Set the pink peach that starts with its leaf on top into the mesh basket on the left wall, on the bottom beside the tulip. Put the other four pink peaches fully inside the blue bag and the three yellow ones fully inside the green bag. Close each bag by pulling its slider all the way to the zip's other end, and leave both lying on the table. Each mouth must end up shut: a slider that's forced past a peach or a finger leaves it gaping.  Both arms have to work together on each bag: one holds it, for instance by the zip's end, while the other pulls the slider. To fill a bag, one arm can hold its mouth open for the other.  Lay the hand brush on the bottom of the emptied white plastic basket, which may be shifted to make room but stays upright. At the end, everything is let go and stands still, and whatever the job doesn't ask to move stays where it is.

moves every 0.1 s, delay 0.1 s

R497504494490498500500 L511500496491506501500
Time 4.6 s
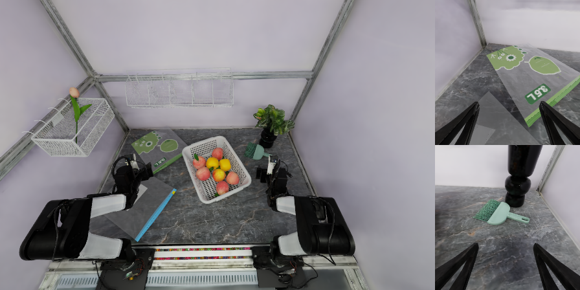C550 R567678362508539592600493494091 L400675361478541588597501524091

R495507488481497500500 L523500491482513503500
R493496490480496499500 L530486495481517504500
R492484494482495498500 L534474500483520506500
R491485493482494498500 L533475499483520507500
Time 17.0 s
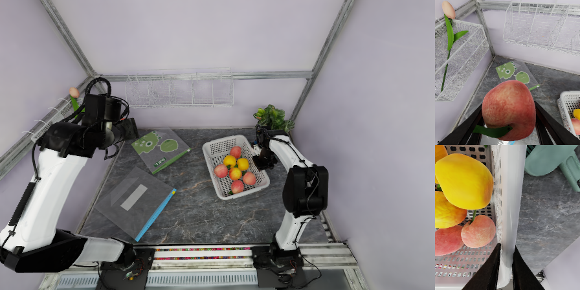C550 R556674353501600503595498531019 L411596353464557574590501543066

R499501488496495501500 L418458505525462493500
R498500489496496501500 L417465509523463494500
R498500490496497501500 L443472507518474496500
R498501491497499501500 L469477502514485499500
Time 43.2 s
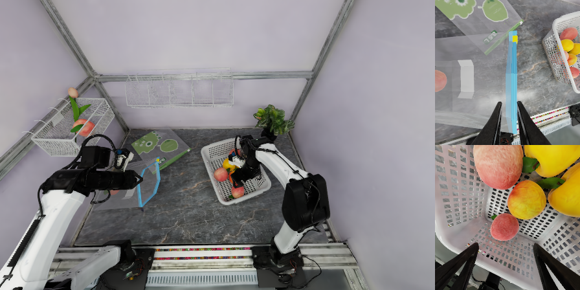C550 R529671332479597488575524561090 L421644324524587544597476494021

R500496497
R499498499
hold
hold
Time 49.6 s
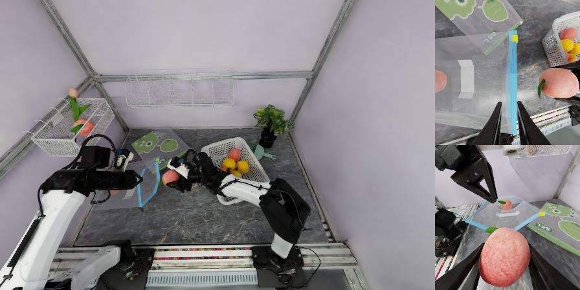C550 R445651328404527507509507599066 L421644324524587544597476494021

R480473504508500511500
R494474504507502509500
R496476506506502508500
R497478505506502507500
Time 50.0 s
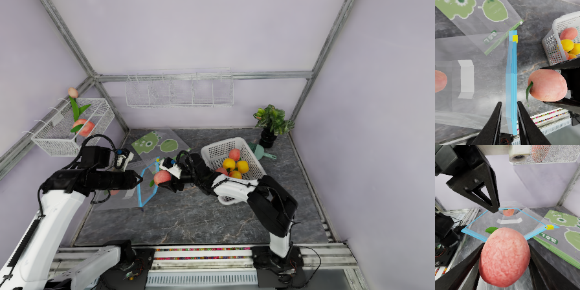C550 R441650328403523505507505600066 L421644324524587544597476494021

R497479505506502507500
R498481504505502506500
R498485503504501505500
R499490501502501503500
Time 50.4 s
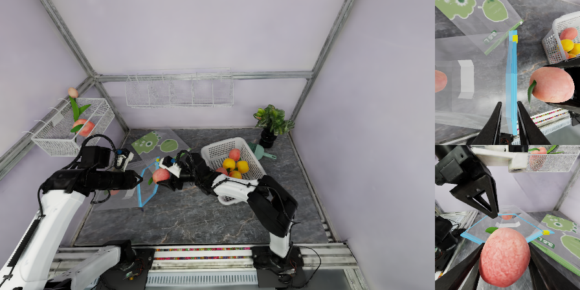C550 R440646329402518507508501600066 L421644324524587544597476494021

R500493500
R500497499
R501498499
R501498499
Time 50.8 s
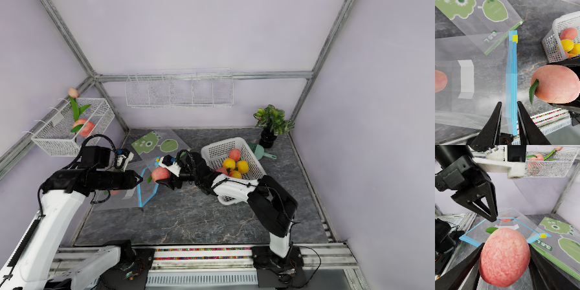C550 R440645329402516508508500600066 L421644324524587544597476494021

R501498499
R501498499
R501498499
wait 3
R500503499
R500503500
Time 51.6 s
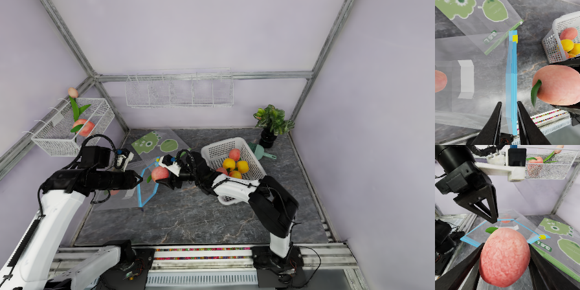C550 R440644329402516508508500600066 L421644324524587544597476494021

R500503500
R493511501
R486518502501500501500
R479527502500500500500
R474537503
R471538505
R470531506
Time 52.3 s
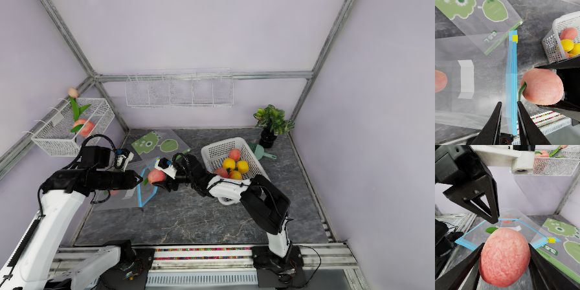C550 R433651328402517507507501600066 L421644324524587544597476494021

R468523507
R468520506
R468522506
R469527506
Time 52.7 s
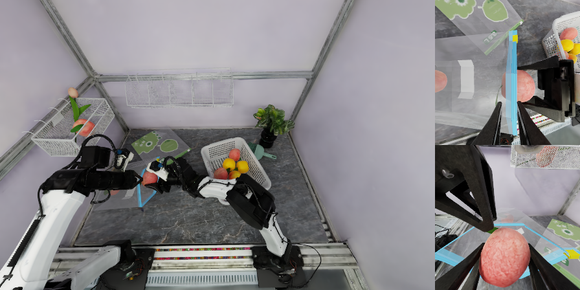C550 R423654328401515507507500600066 L421644324524587544597476494021

R479525506
R490523505
R497519504499501497500
R498517504
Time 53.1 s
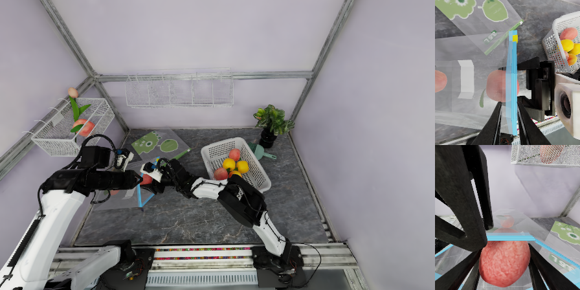C550 R418656329401515507507499600066 L421644324524587544597476494021

R498517504
R498518504
R499518504
R500515503
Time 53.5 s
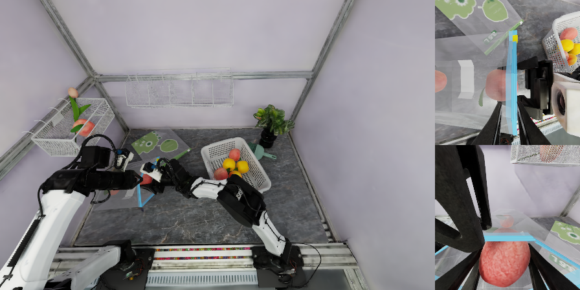C550 R418658329402516507507500600066 L421644324524587544597476494021

R500507502
hold
R501498501
hold
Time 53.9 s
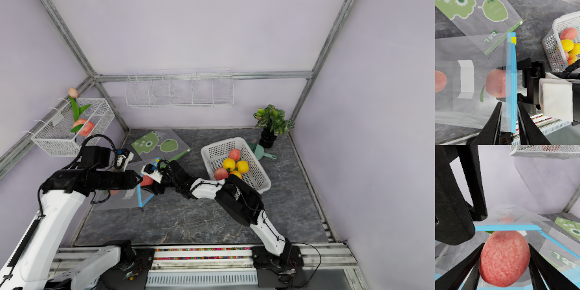C550 R418660329402517507508501600066 L421644324524587544597476494021

R500499500500500501525
R500499500500500501525
R500498500500500501515
hold
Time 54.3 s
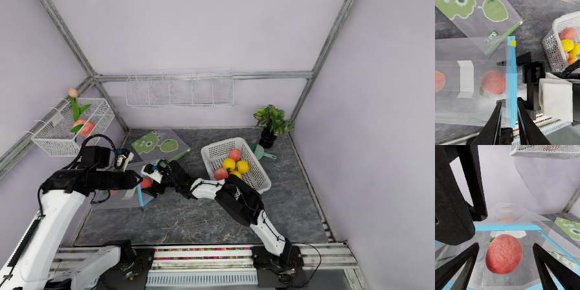C550 R418660329402517507508501600090 L421644324524587544597476494021

hold
hold
hold
hold
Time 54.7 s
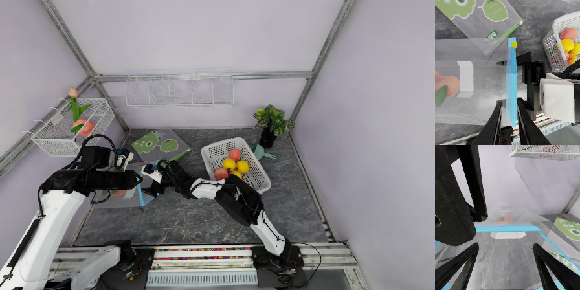C550 R418660329402517507508500600090 L421644324524587544597476494021

R519493498
R537487496499499499500
R556485501498504496500
R563473508498509496500
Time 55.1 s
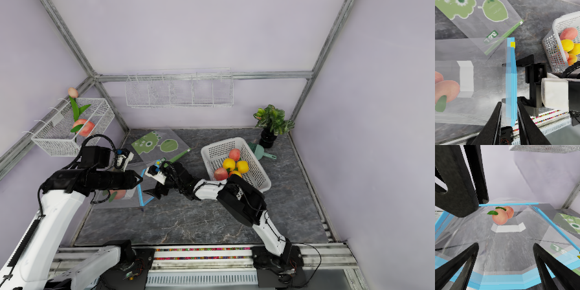C550 R426663329403522509510503599090 L421644324524587544597476494021

R563467505494516494500
R563474500488522490500
R559489505482528487500
R556502511478532485500
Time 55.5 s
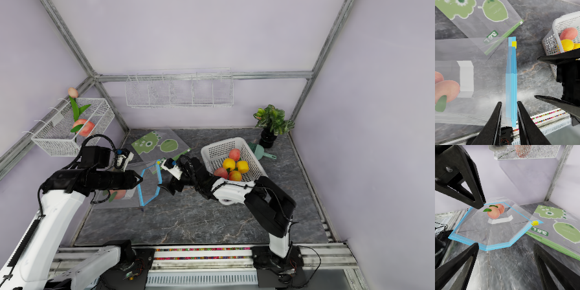C550 R445651331407526525528508596090 L421644324524587544597476494021

R555515518476535483500
R557523520474536481500
R559523519474536480500
R560515520475537482500
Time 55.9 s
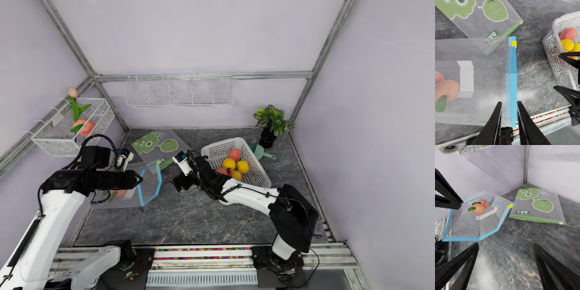C550 R458654337424547545559520578090 L421644324524587544597476494021

R559505520477537483500
R560500518477537484500
R560500517477536485500
R560503515477536485500
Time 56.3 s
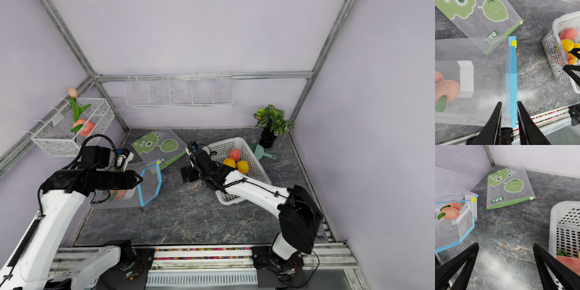C550 R471651346449565556584524548090 L421644324524587544597476494021

R558510514476535484500
R556518513475533484500
R556520512476531484500
R557518511478529485500
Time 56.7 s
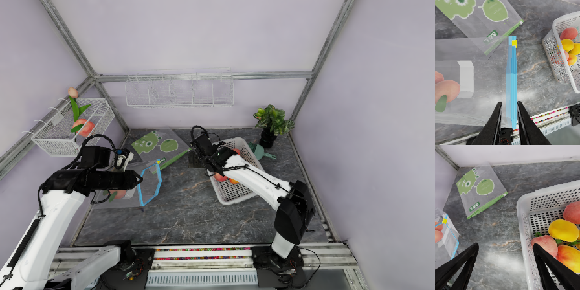C550 R484650356474579555596522514090 L421644324524587544597476494021

R557516510480526486500
R557514509482523487500
R557515507482521487500
R557515506482520487500
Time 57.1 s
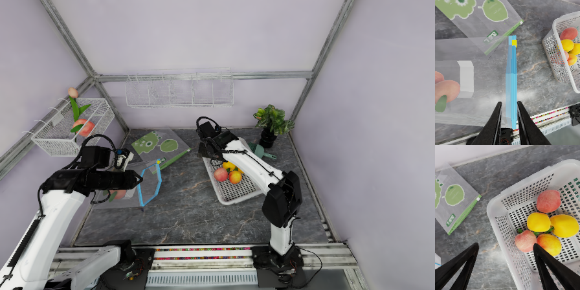C550 R498653364493588547598515486090 L421644324524587544597476494021

R555514506482519487500
R555514505482518487500
R550513510485518489500
R546512515487517491500
